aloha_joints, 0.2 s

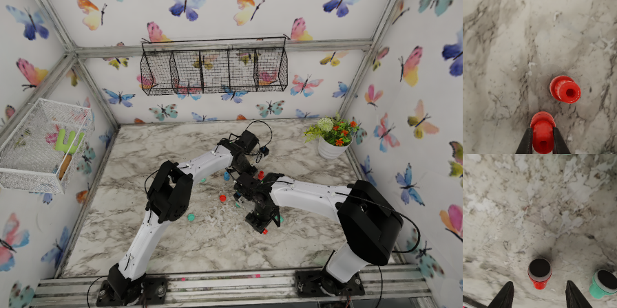R joints 47 95 58 -55 1 1, 184 -110 50, -1 -1 -100, 71 -71 0, 48. L joints -42 140 119 -46 8 15, 398 -92 39, 20 -35 -91, -86 -50 0, 20. Camera -101 -6 808, 62 -1 -78, -4 -100 -1
[-0.740, 2.451, 2.075, -0.794, 0.134, 0.258, 0.22, 0.819, 1.655, 1.018, -0.955, 0.010, 0.021, 0.52]

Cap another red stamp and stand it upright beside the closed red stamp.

[-0.740, 2.440, 2.083, -0.813, 0.134, 0.258, 0.45, 0.816, 1.690, 0.961, -0.864, 0.010, 0.009, 0.52]
